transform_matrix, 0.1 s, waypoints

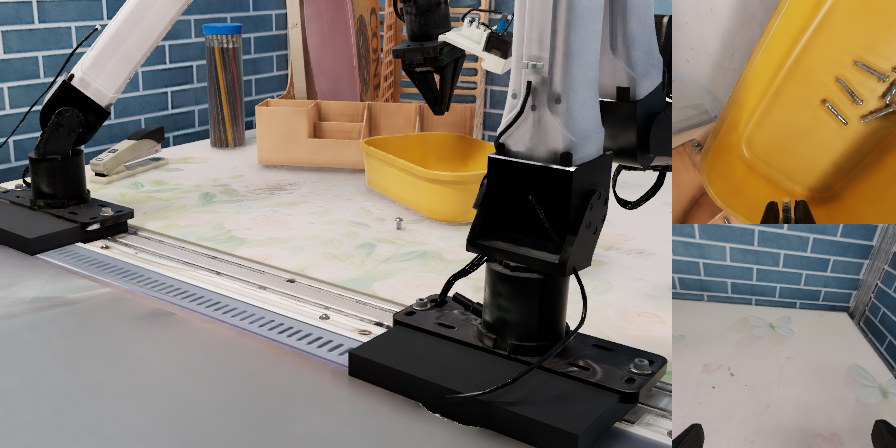R 367 -331 123, 98 -11 -19, -8 -99 15, 94. L 403 26 121, 17 -10 -98, -98 -11 -16, 7. Camera -539 -562 296, 74 60 -30, 63 -78 0
right matrix: 0.198 -0.079 0.977 0.367 0.132 -0.986 -0.106 -0.331 0.971 0.150 -0.185 0.123; gripper: 0.094
left matrix: 0.088 -0.982 0.167 0.403 -0.989 -0.106 -0.101 0.026 0.117 -0.157 -0.981 0.121; gripper: 0.007

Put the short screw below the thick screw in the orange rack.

right matrix: 0.198 -0.080 0.977 0.367 0.132 -0.985 -0.107 -0.331 0.971 0.150 -0.184 0.123
left matrix: 0.318 -0.918 0.238 0.445 -0.939 -0.339 -0.051 0.048 0.127 -0.207 -0.970 0.114; gripper: 0.000
